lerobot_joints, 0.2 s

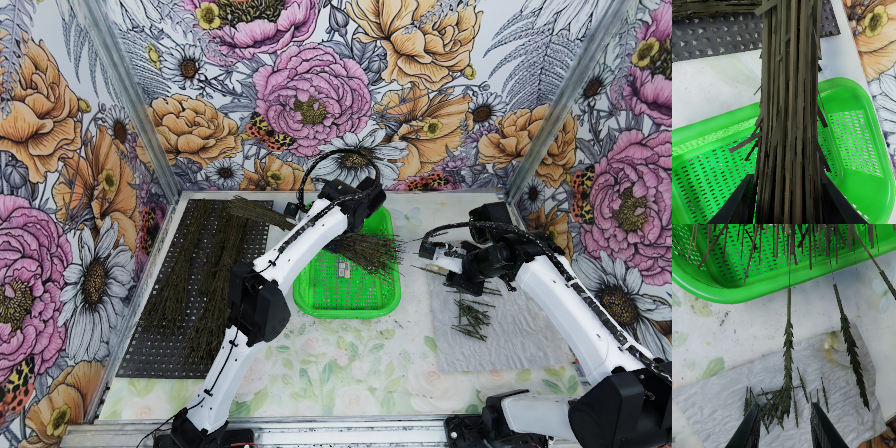R joints 8 74 68 -60 -9 -58, 284 -236 190, 37 21 -90, 88 -39 27, 36. L joints -42 137 144 -88 -33 -111, 421 51 182, 47 32 -82, 86 -38 35, 46. Camera -134 60 865, 65 -5 -76, -6 -100 2
{"right_j1.pos": 8.4, "right_j2.pos": 74.0, "right_j3.pos": 67.7, "right_j4.pos": -59.9, "right_j5.pos": -8.8, "right_j6.pos": -58.3, "right_grip.pos": 38, "left_j1.pos": -42.0, "left_j2.pos": 136.6, "left_j3.pos": 143.7, "left_j4.pos": -88.2, "left_j5.pos": -33.4, "left_j6.pos": -110.7, "left_grip.pos": 49}

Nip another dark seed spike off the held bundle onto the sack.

{"right_j1.pos": 12.9, "right_j2.pos": 77.4, "right_j3.pos": 69.1, "right_j4.pos": -57.5, "right_j5.pos": -6.9, "right_j6.pos": -52.6, "right_grip.pos": 33, "left_j1.pos": -42.0, "left_j2.pos": 136.0, "left_j3.pos": 143.4, "left_j4.pos": -87.9, "left_j5.pos": -33.2, "left_j6.pos": -110.7, "left_grip.pos": 3}
